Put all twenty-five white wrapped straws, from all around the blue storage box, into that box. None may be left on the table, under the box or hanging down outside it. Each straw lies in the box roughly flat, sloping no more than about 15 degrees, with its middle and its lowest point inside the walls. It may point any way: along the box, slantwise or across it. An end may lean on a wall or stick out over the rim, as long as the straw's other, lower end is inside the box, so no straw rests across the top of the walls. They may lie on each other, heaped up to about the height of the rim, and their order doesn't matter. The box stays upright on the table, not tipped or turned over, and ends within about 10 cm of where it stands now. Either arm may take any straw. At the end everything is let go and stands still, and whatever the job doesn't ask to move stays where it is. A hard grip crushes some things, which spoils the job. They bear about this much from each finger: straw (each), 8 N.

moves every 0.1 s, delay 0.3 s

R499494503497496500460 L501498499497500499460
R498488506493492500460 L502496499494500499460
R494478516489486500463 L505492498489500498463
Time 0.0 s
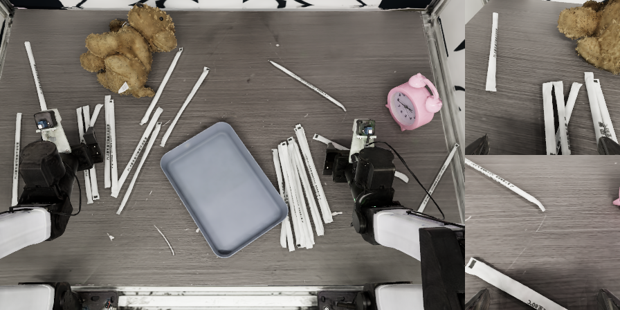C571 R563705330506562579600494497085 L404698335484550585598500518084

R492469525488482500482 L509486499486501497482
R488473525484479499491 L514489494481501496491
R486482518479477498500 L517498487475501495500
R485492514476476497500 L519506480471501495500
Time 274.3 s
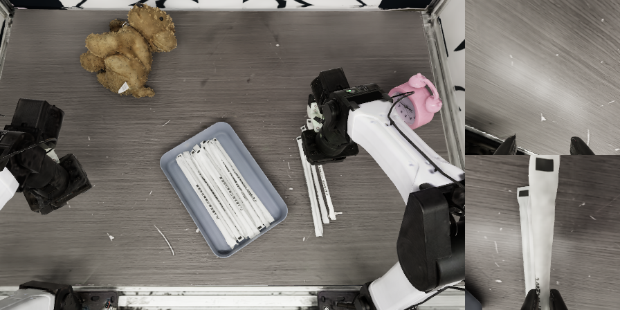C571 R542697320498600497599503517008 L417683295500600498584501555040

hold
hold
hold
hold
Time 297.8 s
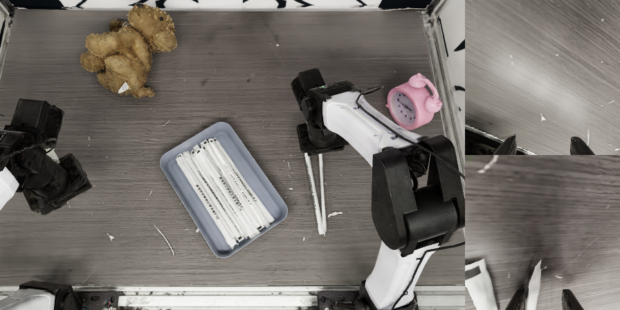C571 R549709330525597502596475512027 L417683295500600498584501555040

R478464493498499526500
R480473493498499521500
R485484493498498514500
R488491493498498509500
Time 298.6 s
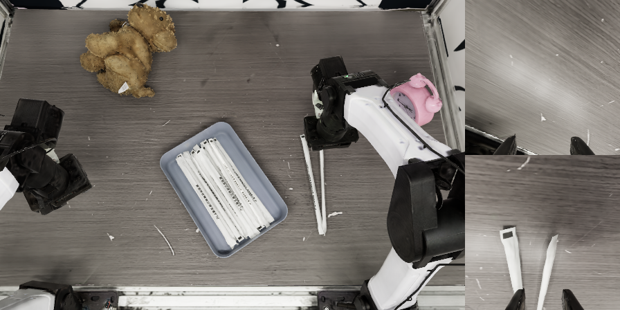C571 R546701328504600499599496511027 L417683295500600498584501555040

R498500499
R498500499
R498500499
R497500499
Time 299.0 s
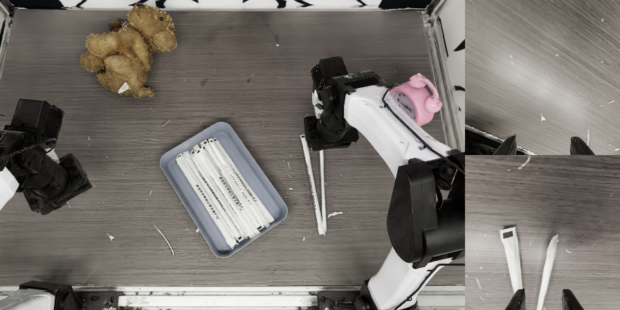C571 R546701328504600499599496511027 L417683295500600498584501555040

R497500499
R498500499
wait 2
R498500499
hold
R500502495499503502500
R502505490499506503500
R503514486499511504500
R503519486499516505500
R502514494502513504500
R499509502504509503500
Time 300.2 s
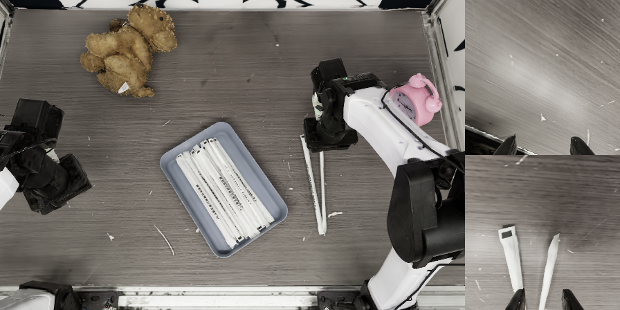C571 R546703327503600498600497509027 L417683295500600498584501555040

R498505506504504502500
R498504505504502502500
R499503503
R500504500
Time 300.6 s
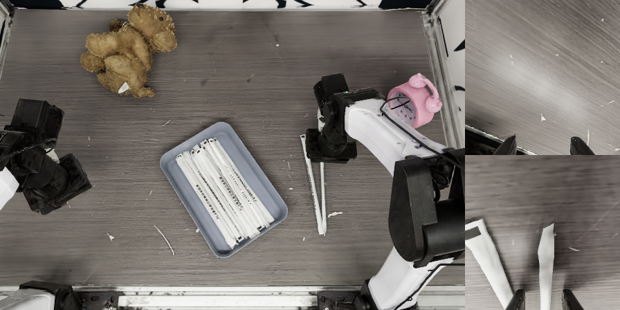C571 R547709323501600495600499497027 L417683295500600498584501555040

hold
R501502499
hold
hold
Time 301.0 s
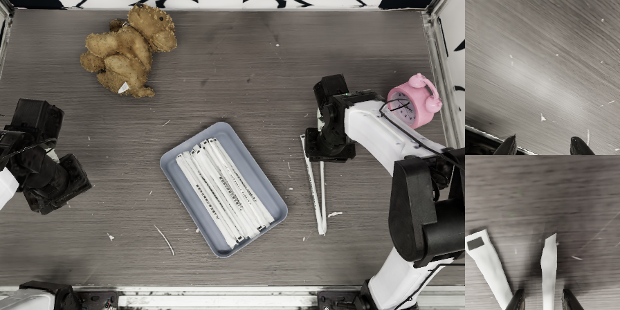C571 R546710324500600497600500496027 L417683295500600498584501555040

R501501499
hold
R501501499500500500481
R501500499500500500481
R500501499500500501491
R500500498
R499500498
R499500498
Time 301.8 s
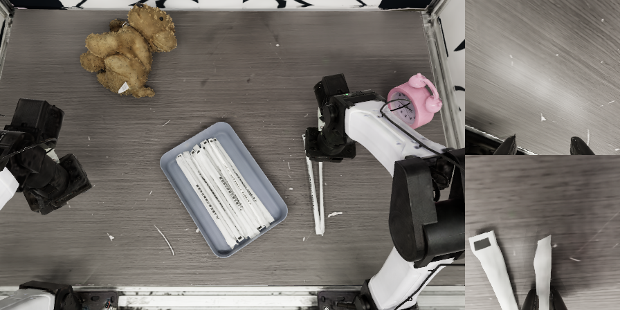C571 R547710324500600498600500496007 L417683295500600498584501555040

R499495498
R498490498
R494481498
R490471499
R486460501
R482451505
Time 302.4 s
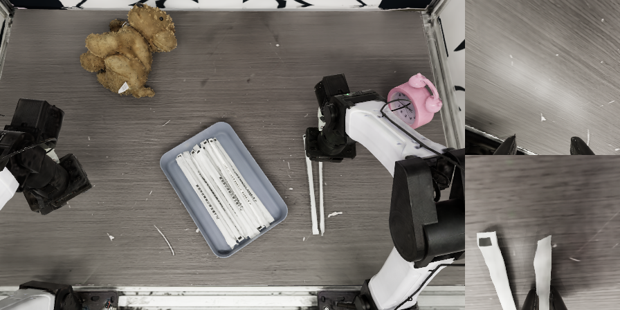C571 R547710324499600497600501496007 L417683295500600498584501555040

R486460503
R493473499
R499485496
R500489497
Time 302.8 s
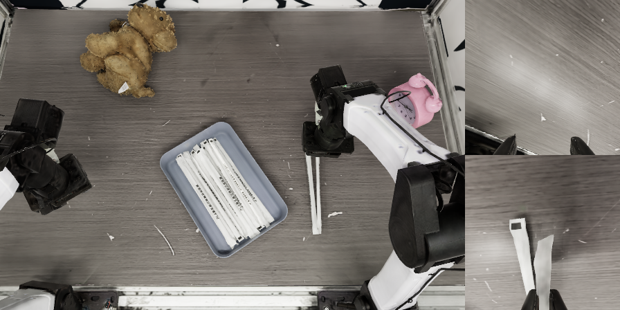C571 R543702325498600498600502496007 L417683295500600498584501555040

R499489500
R499489502
R499489503
R499491503
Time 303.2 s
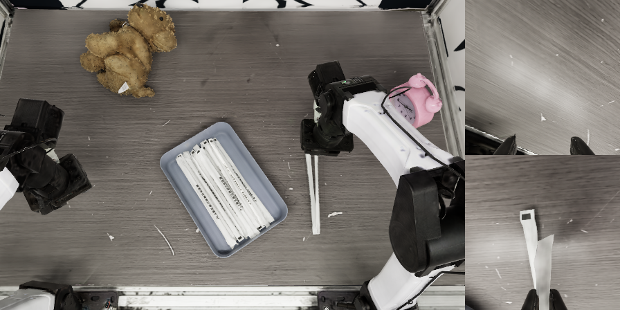C571 R542700324498600497600501495007 L417683295500600498584501555040

R499494501
R500498500
hold
hold
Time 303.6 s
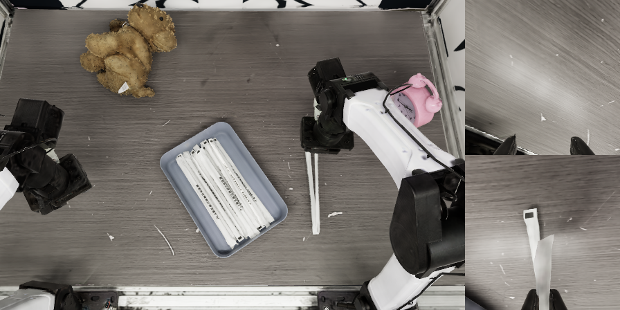C571 R542697324498600498600502495007 L417683295500600498584501555040

hold
R494495500500498499500
R488489499500495499500
R475483497500491499500
R468482495500489499500
R474488493499491499500
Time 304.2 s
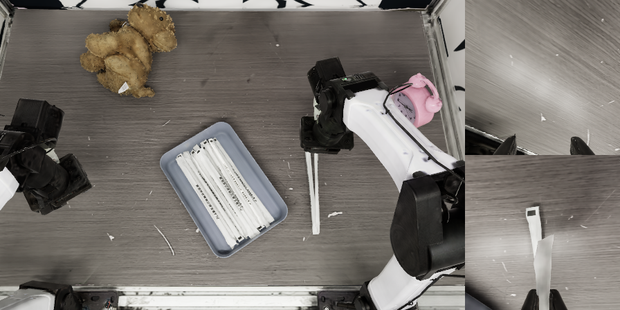C571 R540696324498600498600502496007 L417683295500600498584501555040

R473492492498491498500
R471494492497491498500
R465494493497489498500
R475501494497492498500
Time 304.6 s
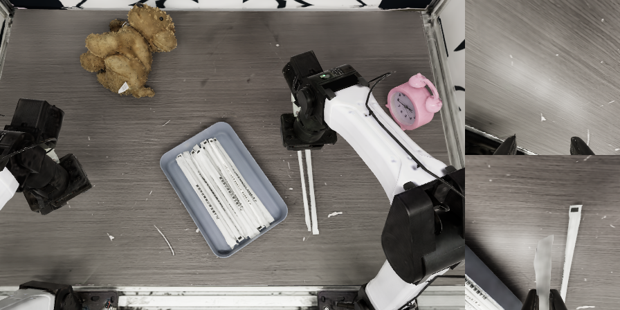C571 R530690324497600500600503508007 L417683295500600498584501555040

R476508492495492497500
R473510491495492496500
R464508494496489496500
R472509495497492497500
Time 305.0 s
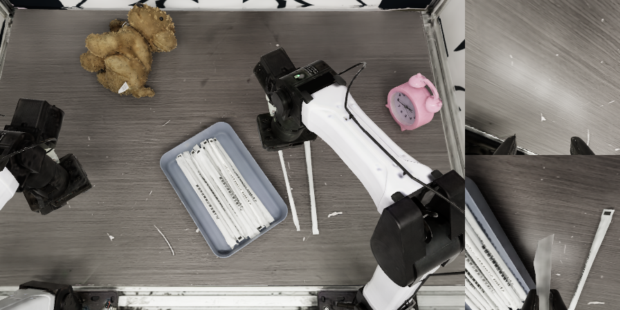C571 R518684322496600502598503520007 L417683295500600498584501555040

R473511494496492497500
R473513493496491496500
R465514495497489496500
R473515495497491496500
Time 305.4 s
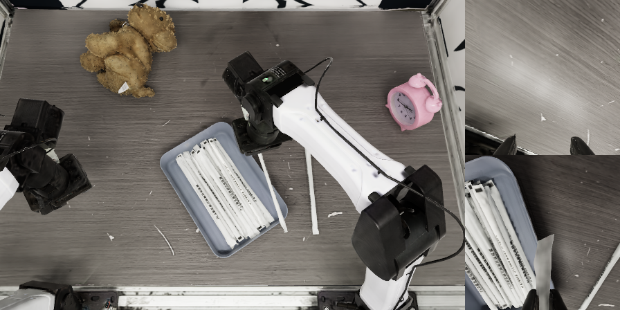C571 R506683320497600501595503531007 L417683295500600498584501555040

R474519494497491496500
R474523495497490496500
R466526496497488496500
R465535495497487496500
